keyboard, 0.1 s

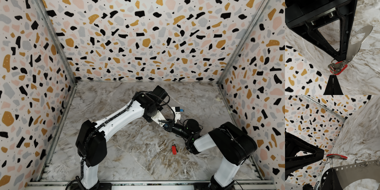R 105 734 431, -89 1 46, 23 88 41, 2. L 81 701 451, 23 90 38, -70 42 -58, 2. Camera 875, 2 77 64, 100 -2 0

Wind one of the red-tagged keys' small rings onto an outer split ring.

R> x1 L> x2
